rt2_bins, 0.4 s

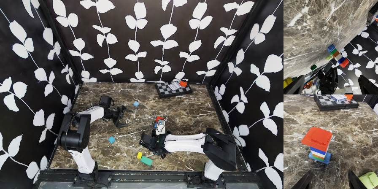R 250 -84 98, 80 -26 -54, -20 -97 17, 60. L 331 128 101, 10 -84 -54, 68 -34 65, 92. Camera -125 52 898, 64 -1 -77, 0 -100 1

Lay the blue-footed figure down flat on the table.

0 134 158 96 135 105 100 87 128 128 128 128 128 127 5
